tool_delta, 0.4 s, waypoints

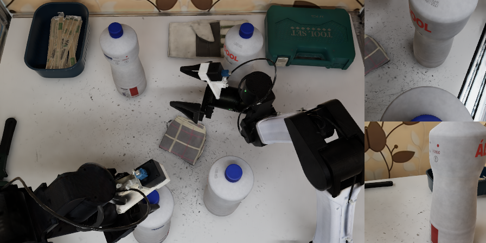R -10 708 401, -97 -4 24, 24 2 97, 90. L -66 599 114, 63 73 26, 43 -5 -90, 30. Camera 854, -1 92 40, 100 1 0

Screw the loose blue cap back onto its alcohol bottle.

R501499501500499500500 L521484502510516497484
